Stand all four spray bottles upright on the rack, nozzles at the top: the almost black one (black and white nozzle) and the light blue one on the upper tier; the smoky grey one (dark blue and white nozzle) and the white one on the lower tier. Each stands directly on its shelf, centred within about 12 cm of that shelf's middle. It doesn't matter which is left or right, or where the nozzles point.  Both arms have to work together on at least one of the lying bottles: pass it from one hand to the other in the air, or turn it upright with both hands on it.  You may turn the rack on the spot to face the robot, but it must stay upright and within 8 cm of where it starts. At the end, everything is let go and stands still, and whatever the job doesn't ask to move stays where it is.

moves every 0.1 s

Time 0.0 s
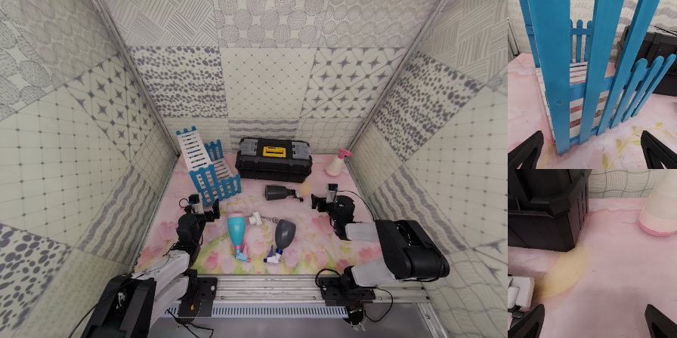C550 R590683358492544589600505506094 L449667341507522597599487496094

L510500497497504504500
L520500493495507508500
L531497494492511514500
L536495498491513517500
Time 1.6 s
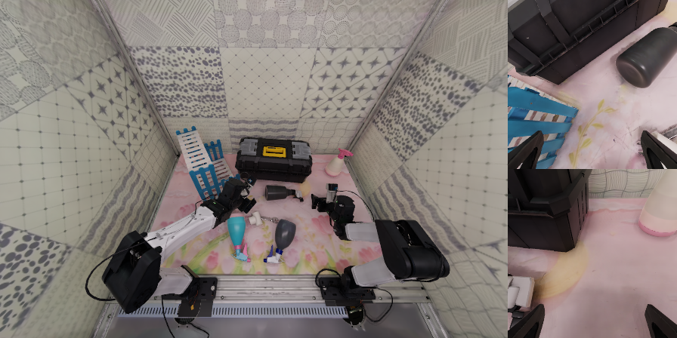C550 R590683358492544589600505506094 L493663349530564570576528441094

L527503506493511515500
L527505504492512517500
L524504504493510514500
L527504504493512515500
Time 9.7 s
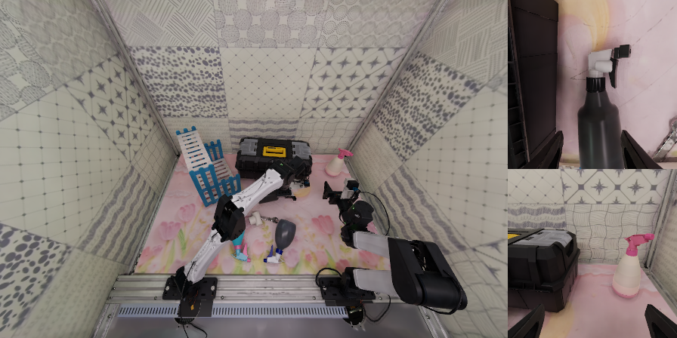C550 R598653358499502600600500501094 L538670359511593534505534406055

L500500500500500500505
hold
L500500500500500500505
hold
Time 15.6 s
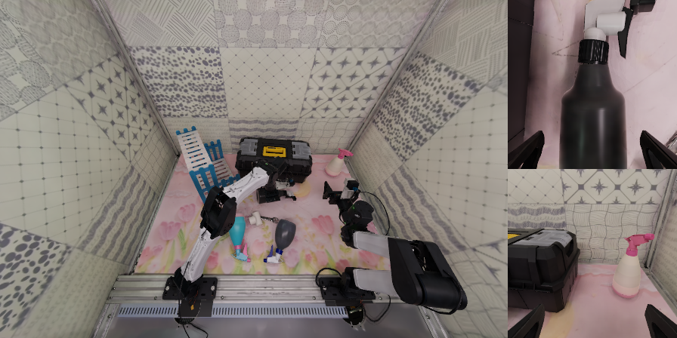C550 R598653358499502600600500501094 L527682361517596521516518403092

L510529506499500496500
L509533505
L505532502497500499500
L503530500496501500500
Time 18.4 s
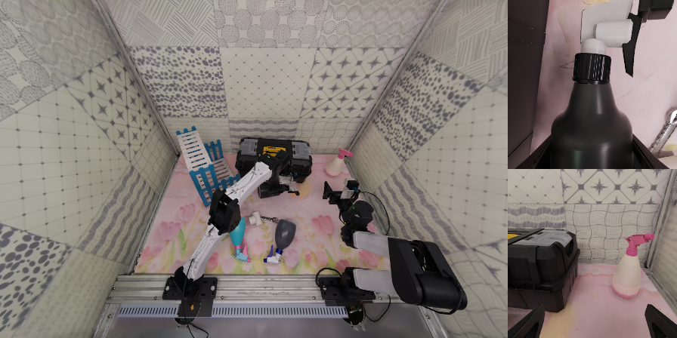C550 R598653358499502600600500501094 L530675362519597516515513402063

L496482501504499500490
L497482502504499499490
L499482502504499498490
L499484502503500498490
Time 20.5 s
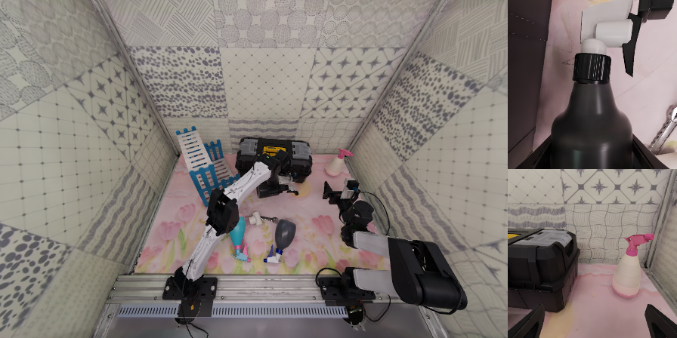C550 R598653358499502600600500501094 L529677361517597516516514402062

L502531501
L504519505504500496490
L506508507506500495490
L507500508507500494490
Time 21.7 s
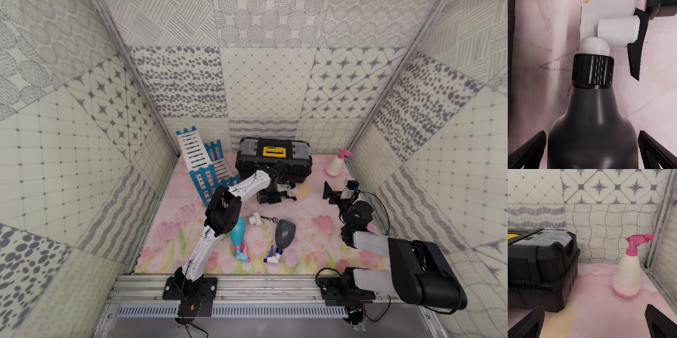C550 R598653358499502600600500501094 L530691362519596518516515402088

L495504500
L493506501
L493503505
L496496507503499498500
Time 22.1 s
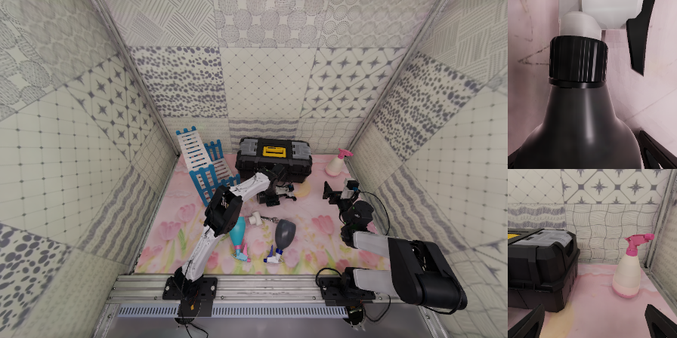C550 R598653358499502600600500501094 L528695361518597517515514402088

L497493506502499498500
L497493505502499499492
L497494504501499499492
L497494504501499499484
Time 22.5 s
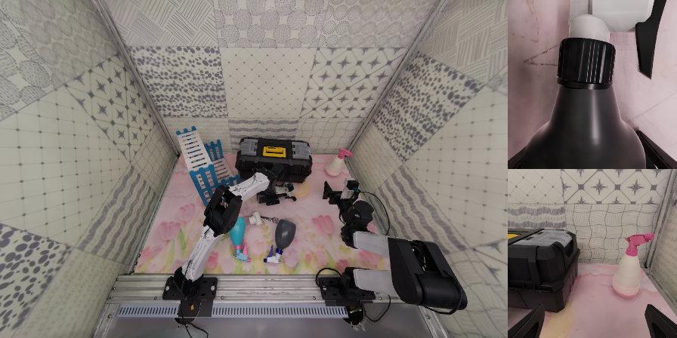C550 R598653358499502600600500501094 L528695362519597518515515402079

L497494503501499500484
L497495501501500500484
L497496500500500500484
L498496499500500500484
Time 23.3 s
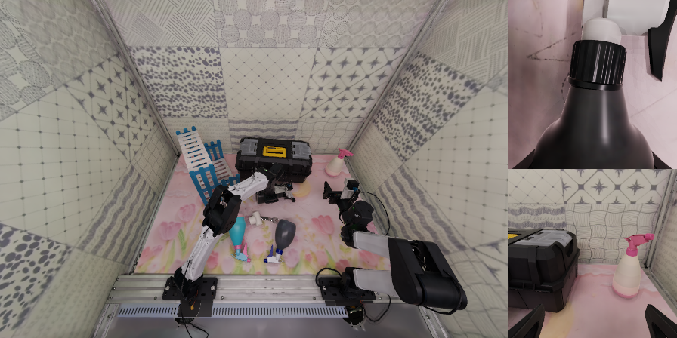C550 R598653358499502600600500501094 L527695362519597518516515402065

L501472501
L502455502
L503441503
L502445501
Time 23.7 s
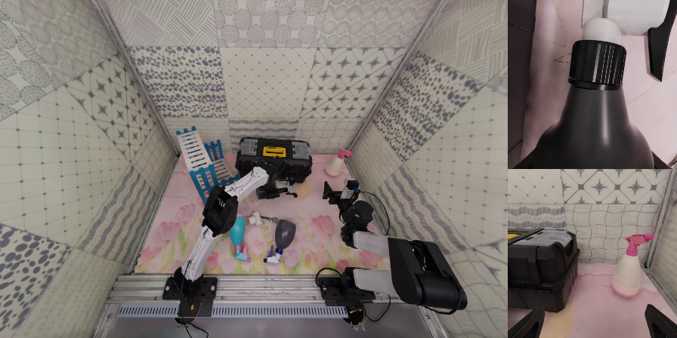C550 R598653358499502600600500501094 L528682364520596520516517403065

L499458497
L497480494498500502490
L497496493497500503490
L498505495497500503490
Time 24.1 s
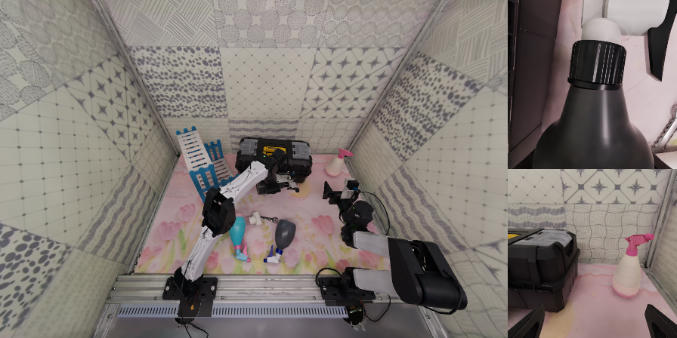C550 R598653358499502600600500501094 L527672363520596520516517403065

L500505497
L503504500
L504504502
L504505502
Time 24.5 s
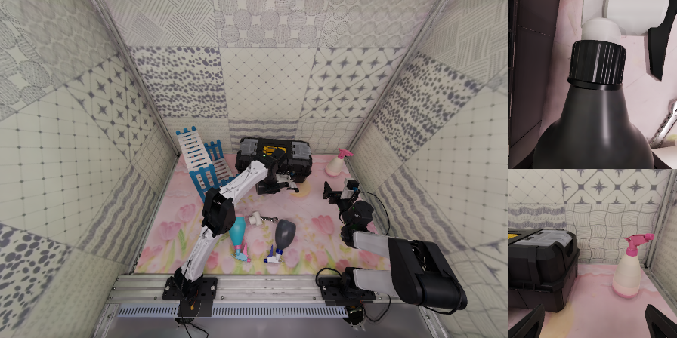C550 R598653358499502600600500501094 L527671362519596520516517403065

L502509501
L501511500
L501511500
L501509500
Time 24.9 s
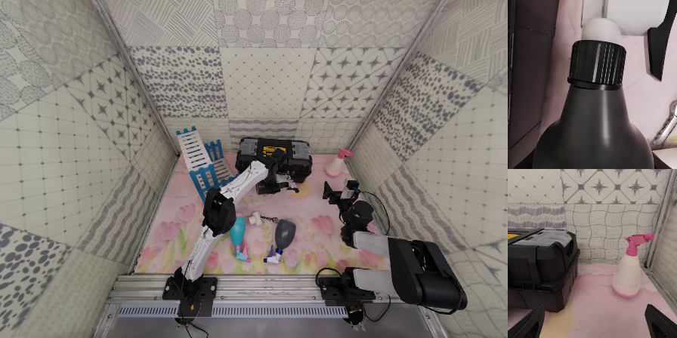C550 R598653358499502600600500501094 L527673363519596519516516403065

L501505501
hold
hold
L501498501
L501498501
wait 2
L493484510503498494490
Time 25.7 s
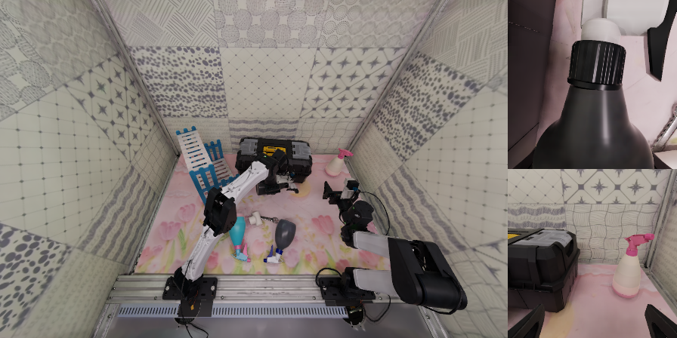C550 R598653358499502600600500501094 L527674363519596519516516403065

L486471520506496489490
L478454530509494483490
L470435538513493479490
L480438529513496482490
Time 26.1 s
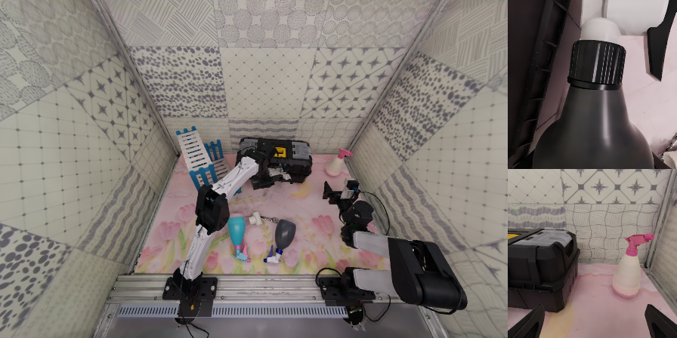C550 R598653358499502600600500501094 L520669370525594524525518405065

L484437526514497480490
L484442526514498479490
L480445528514497477490
L474441534516496475490
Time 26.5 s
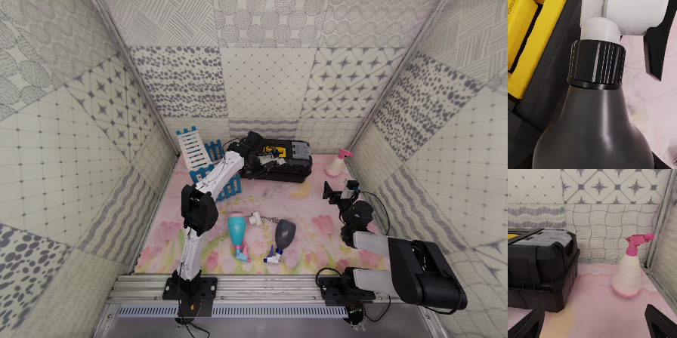C550 R598653358499502600600500501094 L513655380539584537534524409065

L469438537518494474490
L471436535519495473490
L473437531520495472490
L473437529520496472490
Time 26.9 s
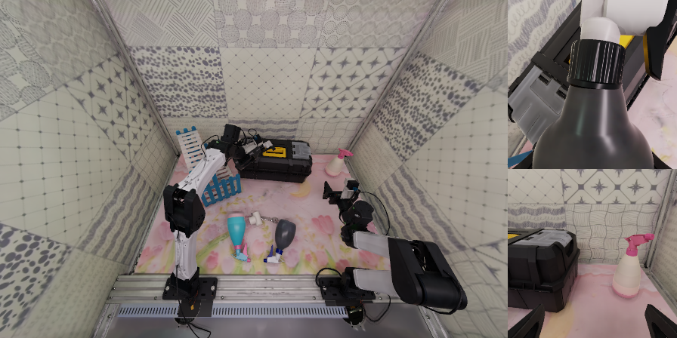C550 R598653358499502600600500501094 L499643393552567554551526418065

L468435525520495472490
L465430524521495472490
L460427519522494472490
L457423515523494473490
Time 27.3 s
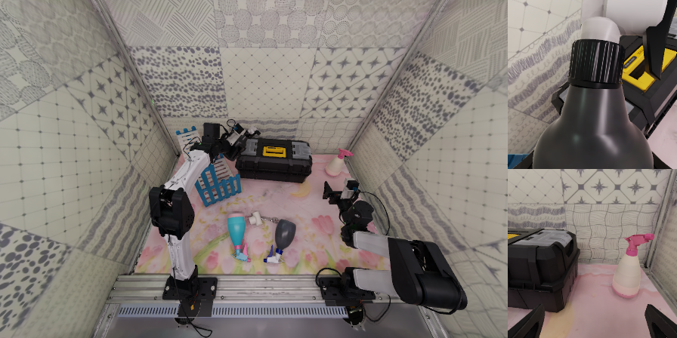C550 R598653358499502600600500501094 L484633402558546567565523428065

L453423510523494473490
L469435504519498480490
L467436501519498481490
L469441498518498483490
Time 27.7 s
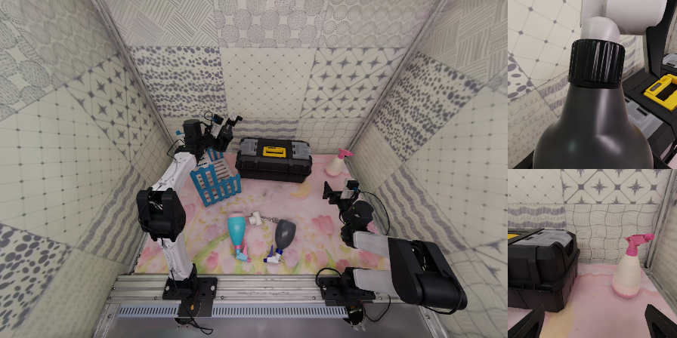C550 R598653358499502600600500501094 L470621407559525577576518437065

L465444495517498483490
L462444493517497484490
L470449492515498488490
L472452489515498488490
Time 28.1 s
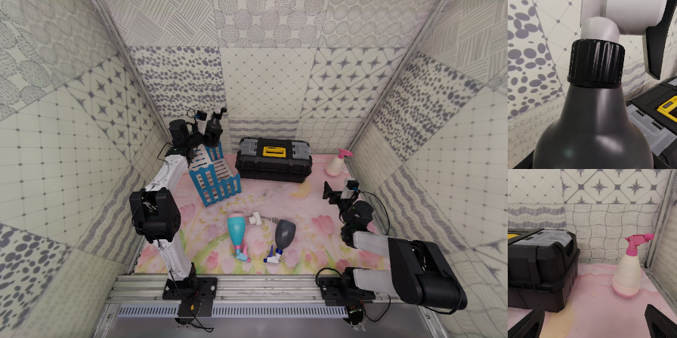C550 R598653358499502600600500501094 L458615409556511582581512443065

L471453487516498488490
L465455486516497487490
L469458487515497490490
L467459485515496490490
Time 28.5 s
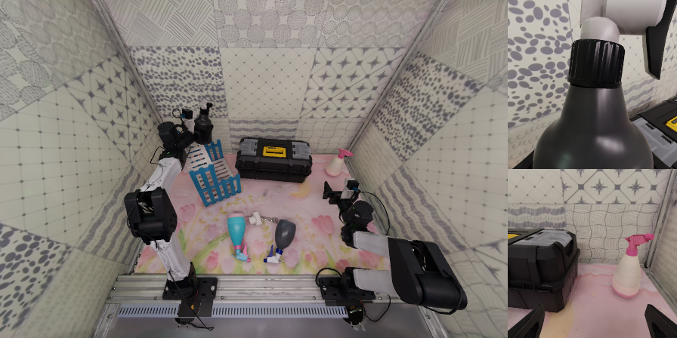C550 R598653358499502600600500501094 L447608409552496585585506448065

L466463483515495489490
L461465482516495488490
L471466483514496491490
L476472482514497492490
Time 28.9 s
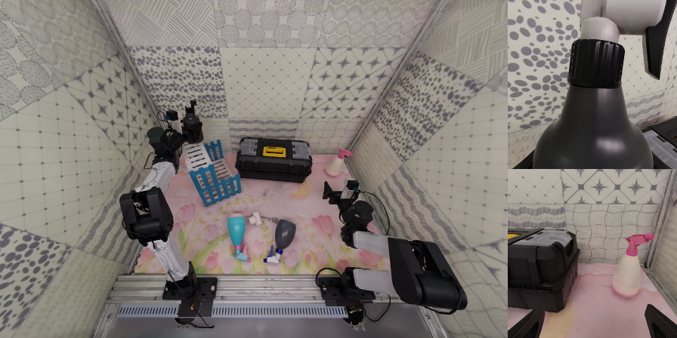C550 R598653358499502600600500501094 L436606407546486588589501454065

L482484483513497493490
L482493484512497493490
L481492485511496494490
L485493488510497497490
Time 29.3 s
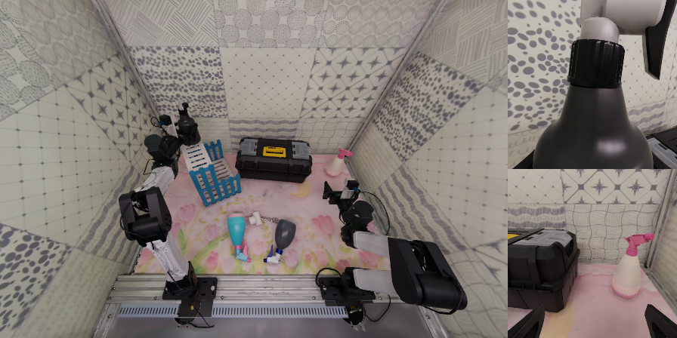C550 R598653358499502600600500501094 L431605404543475587589498455065

L491498492507497498490
L496504494505498499490
L497508496503498500490
L497511498
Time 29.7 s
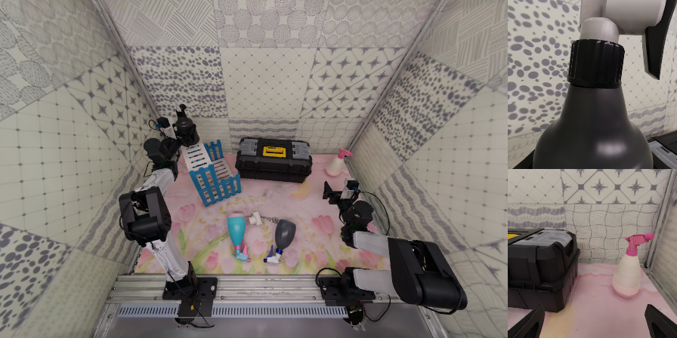C550 R598653358499502600600500501094 L430605403542472586590499456065

L497511498
L497512498
L497509498
L497506498
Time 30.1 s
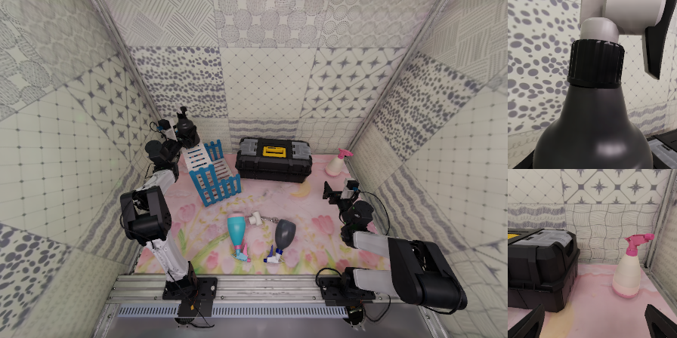C550 R598653358499502600600500501094 L430607403542471586590499456065

L497506498
L497507499
L497507499
L497506499
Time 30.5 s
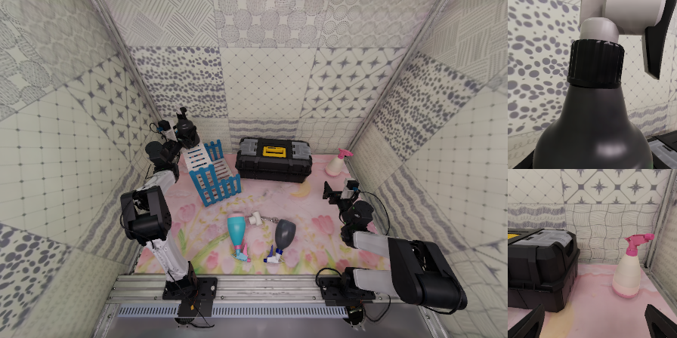C550 R598653358499502600600500501094 L430607402542470586590500457065

L497506500
L498505501
L498505501
L498505501
L498504501
L498504501
L499504501
L499504501
L499504501
L499503501
L499503501
L499503501
L500503501
L500503501
L500503501
L500503501
L500503501
L500503501
L500502501
hold
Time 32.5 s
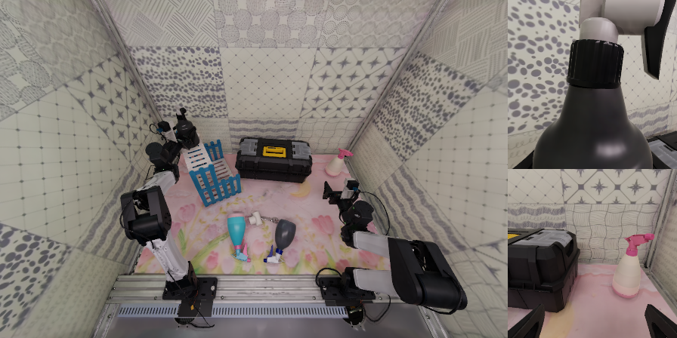C550 R598653358499502600600500501094 L429608402541469586590500457065

L500501500500501500529
L500501500500501500529
L501500500500501500519
L505490497504501501500
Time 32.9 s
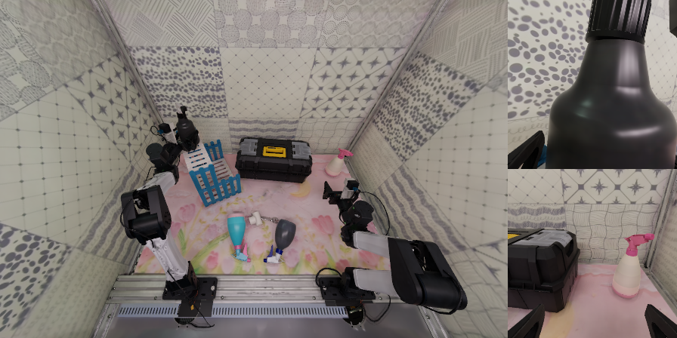C550 R598653358499502600600500501094 L427613404539475588591495458092

L507482495506501501500
L506481495507501501500
L500477485506501501500
L493473475506501501500
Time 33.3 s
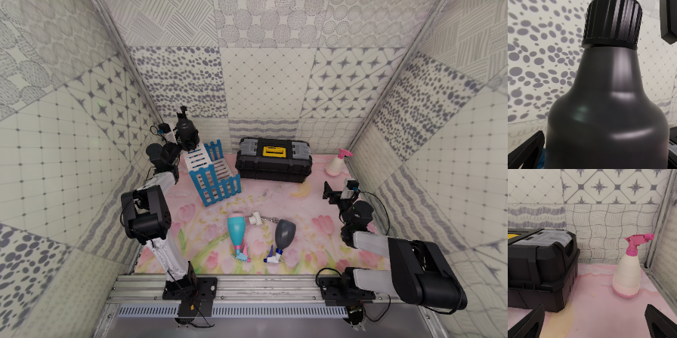C550 R598653358499502600600500501094 L428612403540473588590497458092

L489470464504501501500
L484464457504500501500
L487465462505500501500
L502470463503502506500
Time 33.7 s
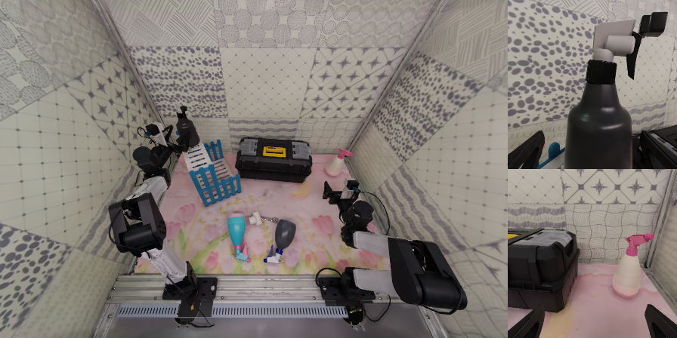C550 R598653358499502600600500501094 L423605392540471587591499458092

L516479463501504511500
L518486467499504512500
L524488469499504517500
L530494472499504520500
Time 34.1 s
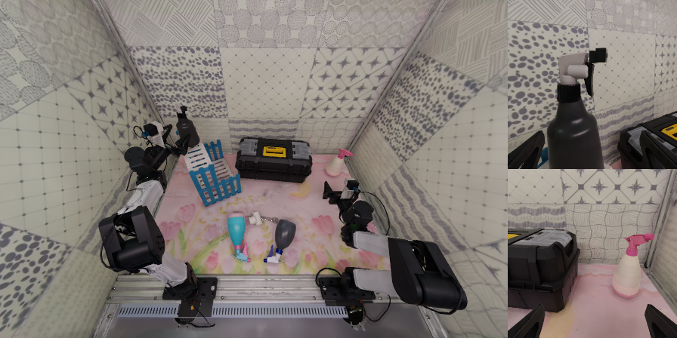C550 R598653358499502600600500501094 L429599382547475585588511455092

L526502479497503517500
L531507480497504519500
L537510481497506521500
L533511483497506518500
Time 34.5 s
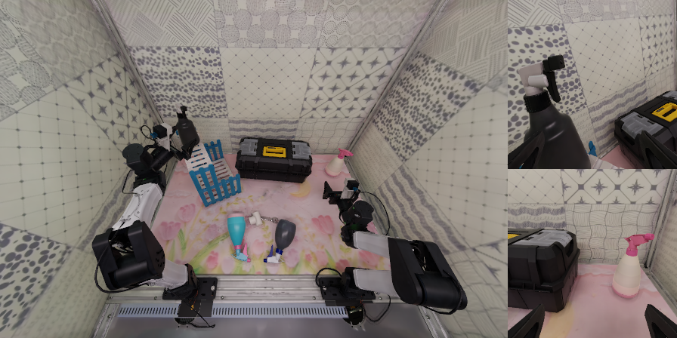C550 R598653358499502600600500501094 L436598377553484583584525452092

L535512482497506519500
L537513482497506520500
L533512485497506517500
L534510483498507519500
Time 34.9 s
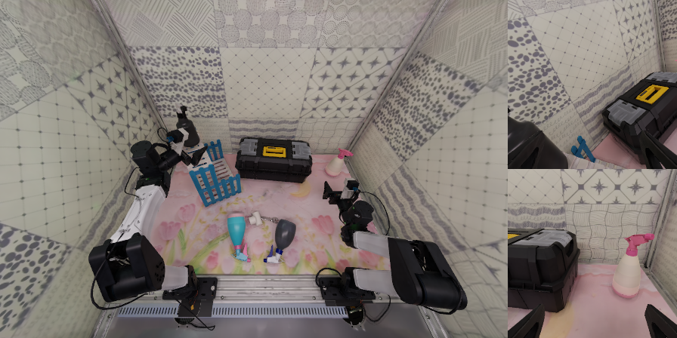C550 R598653358499502600600500501094 L448602373561496579574537445092

L534509482499507521500
L529504484500506518500
L531506481501507520500
L530509480501507522500
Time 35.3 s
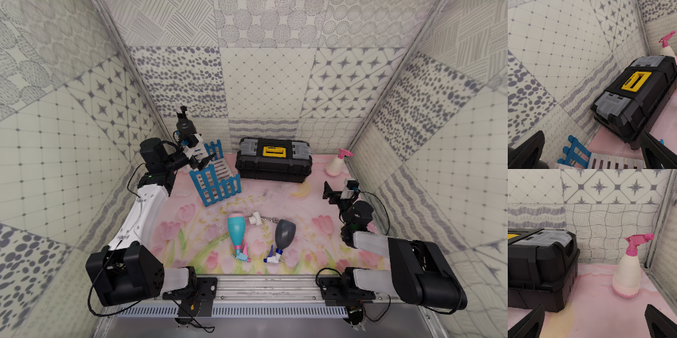C550 R598653358499502600600500501094 L458607369567511574561549438092

L524507483501505518500
L525510480501506520500
L524513478501507522500
L527516475501509525500
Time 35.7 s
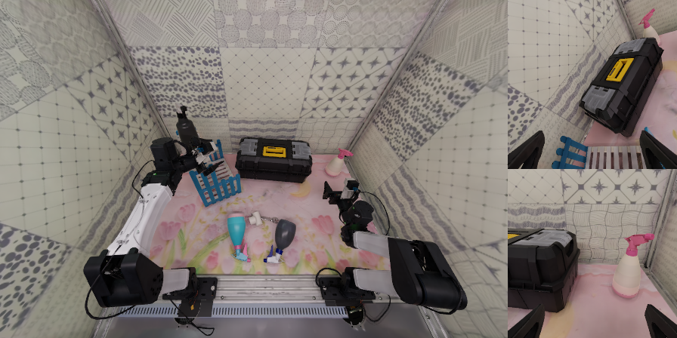C550 R598653358499502600600500501094 L466611366569523569548557434092

L527518472501511527500
L523521470501511527500
L519523469501511528500
L517524468501512527500
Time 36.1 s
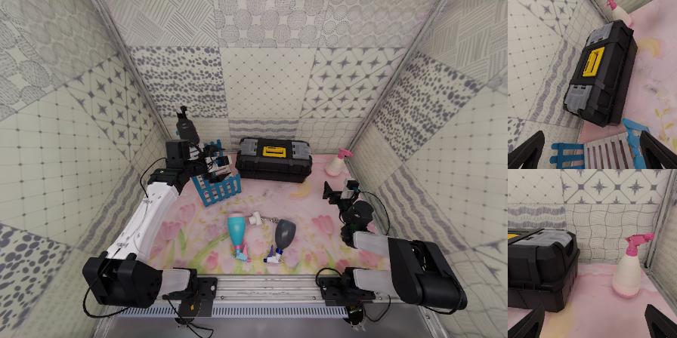C550 R598653358499502600600500501094 L476619359569540560523566429092

L514523468501512527500
L511523468501513527500
L510522467501513527500
L508522467501513527500
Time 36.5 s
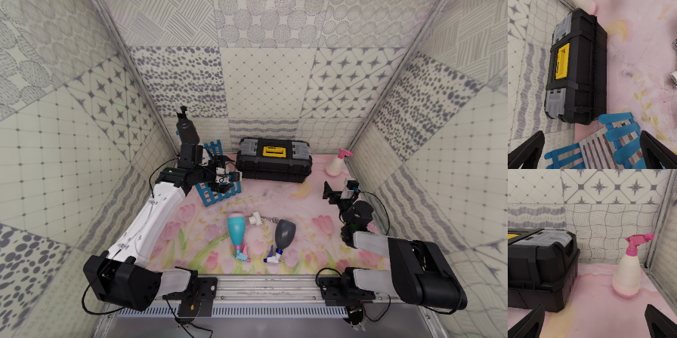C550 R598653358499502600600500501094 L483629350563560548492567427092

L506522467500513527500
L504522467500513526500
L502521467500513526500
L500522467500513526500
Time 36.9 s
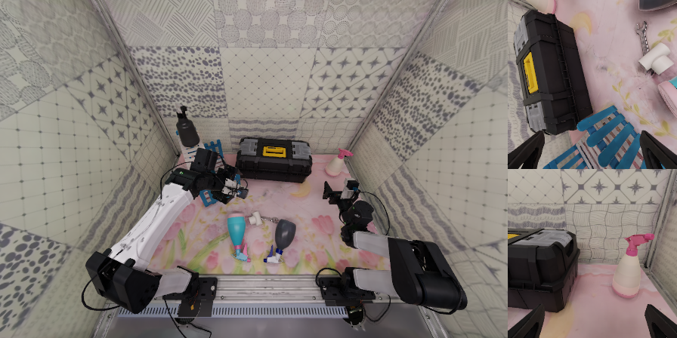C550 R598653358499502600600500501094 L487638341553575539465561429092

L499522467500513526500
L497524467499513526500
L495526466499513527500
L493528465498513527500
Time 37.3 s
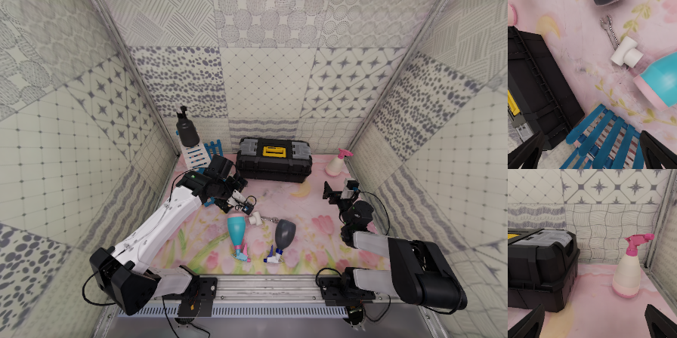C550 R598653358499502600600500501094 L490643334541585534444553436092

L492531464497513528500
L490531465497513528500
L489531465497513528500
L488532466496513528500
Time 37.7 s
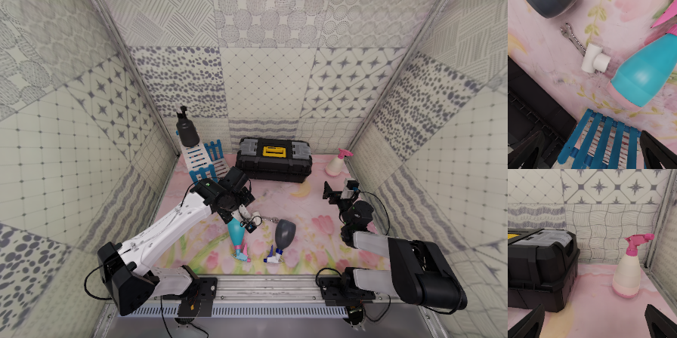C550 R598653358499502600600500501094 L491651324524593528425536446092

L487532466496513529500
L487532467497512529500
L486529468497512527500
L484522476498508522500
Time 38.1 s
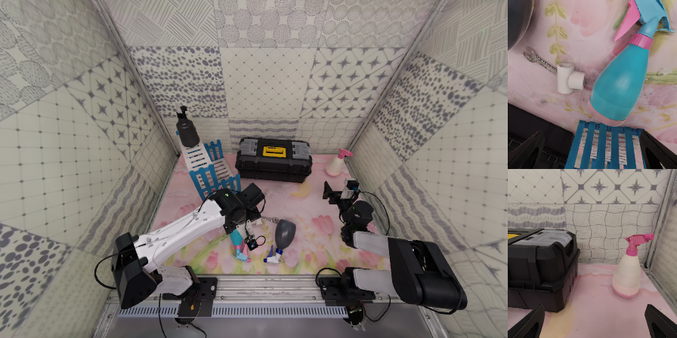C550 R598653358499502600600500501094 L493661313504597524410514459092

L483517480498506519500
L484514482498505518500
L486514481498505517500
L486513482498504516500
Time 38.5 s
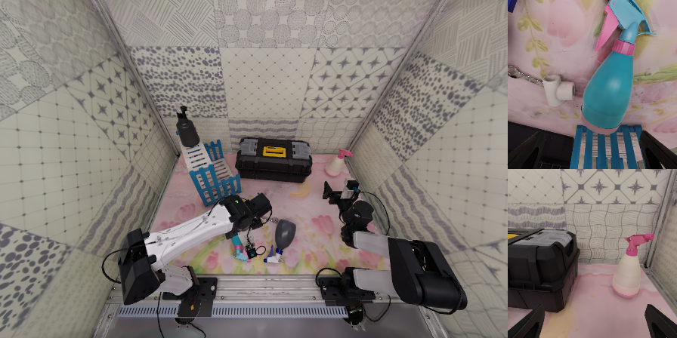C550 R598653358499502600600500501094 L492665309494597525406503466092

L485511485498503514500
L485509487498502512500
L485508487498502512500
L485508486497502512500
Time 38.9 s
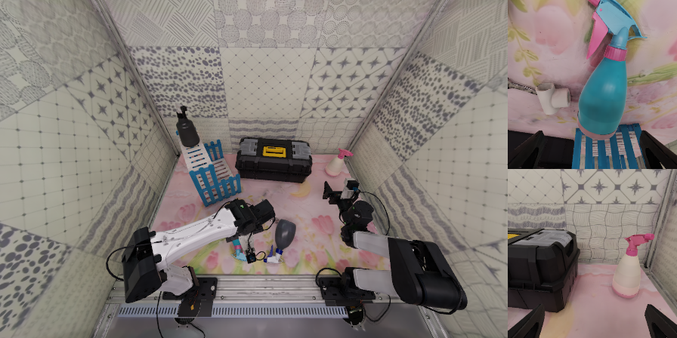C550 R598653358499502600600500501094 L492667307489596526405497470092

L486508486497502512500
L485507488497501511500
L485505490498501510500
L485503492498500508500
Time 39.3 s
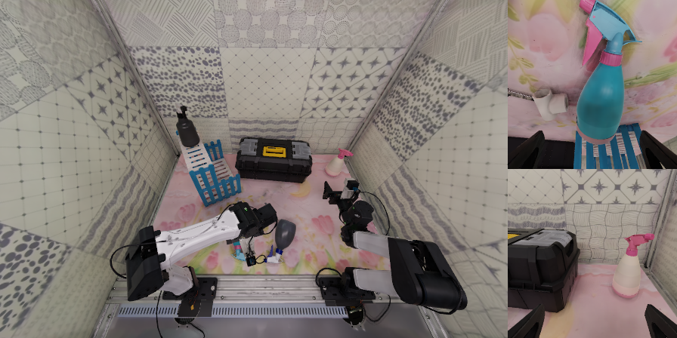C550 R598653358499502600600500501094 L492669305486596526404494472092

L485502493498500508500
L486502493497499508500
L486502493497499507500
L488502493498500506500
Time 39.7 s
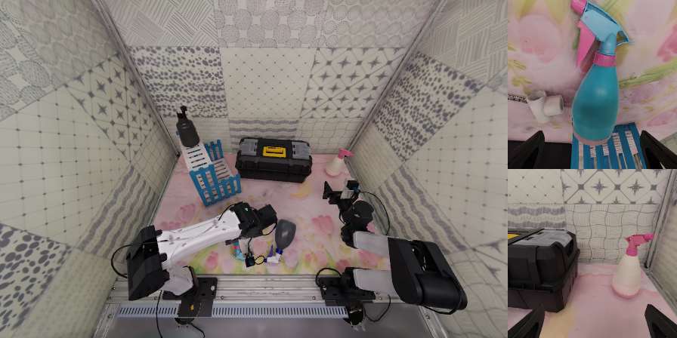C550 R598653358499502600600500501094 L490669304482595524405490471092

L491501495499500504500
L494500497
L498499499
hold
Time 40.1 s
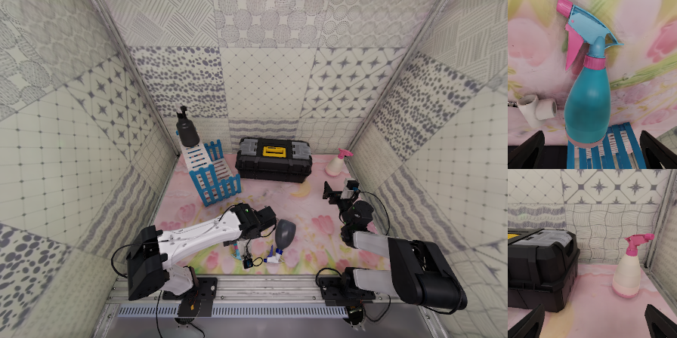C550 R598653358499502600600500501094 L488670303479595523405486471092

hold
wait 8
L498513504
L495528507
L495528507
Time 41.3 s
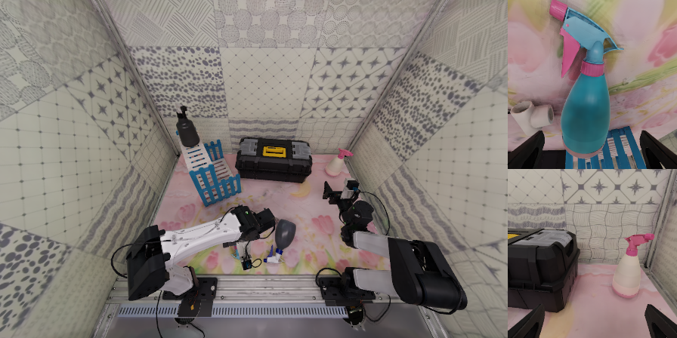C550 R598653358499502600600500501094 L487673303478595523405485472092

L497531511500501498500
L500534515501501497500
L500530513
L501529512
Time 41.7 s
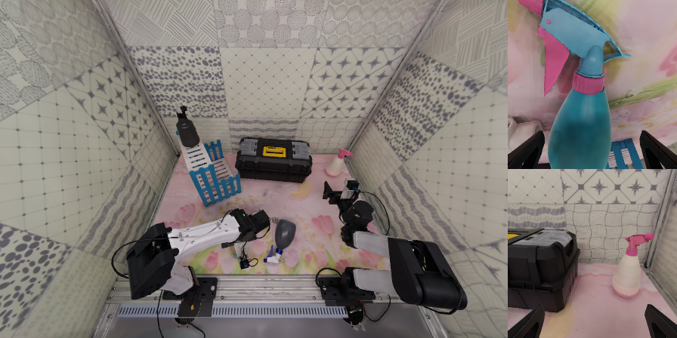C550 R598653358499502600600500501094 L485683305479595523405486471092

L503527512500502498500
L500528511
L498528509
L501519507
